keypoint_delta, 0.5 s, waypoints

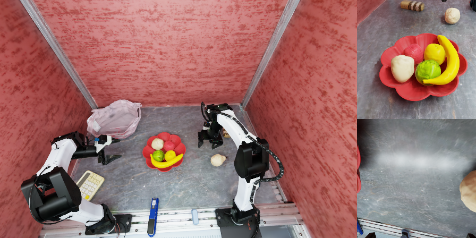R 152 720 382, -21 95 -23, 98 22 2, 72. L -295 661 340, 86 40 31, 30 9 -95, 80. Camera 865, 0 78 62, 100 0 0

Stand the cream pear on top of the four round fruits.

R651510478483494619391469424 L500500500501500496499500504
